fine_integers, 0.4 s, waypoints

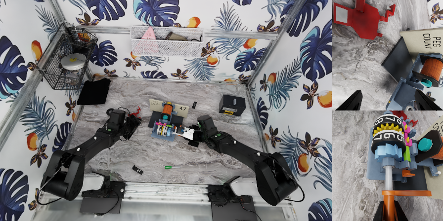R 268 -80 105, 37 62 -69, 93 -20 32, 14. L 319 176 100, 59 -41 -69, 45 -55 71, 73. Camera -144 17 936, 56 0 -83, 3 -100 2
26785,-7980,10494,-19821,-18283,-11114,1416,31918,17616,9955,22339,9046,5590,7331

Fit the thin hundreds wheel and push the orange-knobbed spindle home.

26684,-8205,10507,-19914,-18292,-11119,0,34790,23810,8102,25351,8119,7861,7394
